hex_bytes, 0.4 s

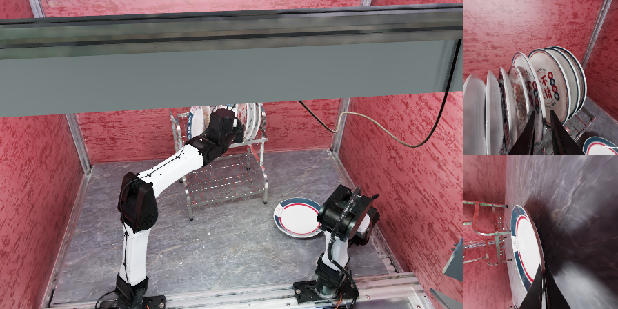R 333 1036 904, -46 57 68, 49 80 -34, 5. L 7 678 1063, 25 19 95, 97 2 -25, 22. Camera 1076, 0 61 79, 100 0 0

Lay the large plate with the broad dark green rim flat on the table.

7E886A84D800800800FFF7F9801803800800800C33
